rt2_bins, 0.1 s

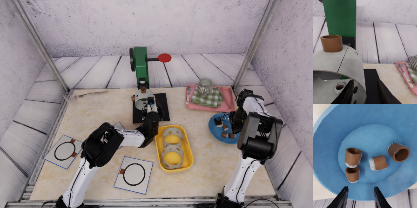R 376 -453 67, 6 -5 -100, 100 -7 7, 39. L 505 -33 146, 100 -5 0, -5 -100 7, 36. Camera -133 -49 875, 65 0 -76, -2 -100 -2

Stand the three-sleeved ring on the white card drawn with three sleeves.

0 128 128 128 128 128 128 141 128 128 128 128 128 128 150
